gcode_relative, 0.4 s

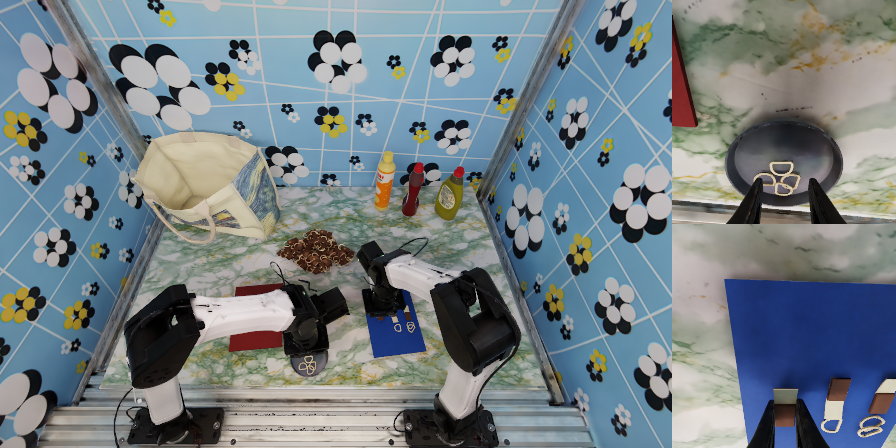R 267 -170 30, 1 0 -100, 14 -99 0, 13. L 163 18 42, 0 -1 -100, 17 -98 1, 33. Camera -120 -60 886, 63 1 -77, 1 -100 -1

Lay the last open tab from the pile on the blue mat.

T1 G91 G1 X0.4 Y0.6 Z0.5 A0.0 B0.0 C0.0 S8.4
T2 G91 G1 X-0.4 Y0.1 Z0.0 A0.0 B0.0 C0.0 S34.1
